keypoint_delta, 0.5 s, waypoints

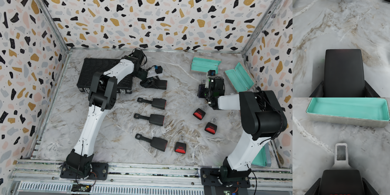R 332 807 535, 6 66 75, 100 0 -8, 51. L 68 805 563, 80 59 -14, -16 -2 -99, 48. Camera 823, 0 86 51, 100 0 0

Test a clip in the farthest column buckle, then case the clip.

R505443501498494493416495513 L497522495497511538482512453
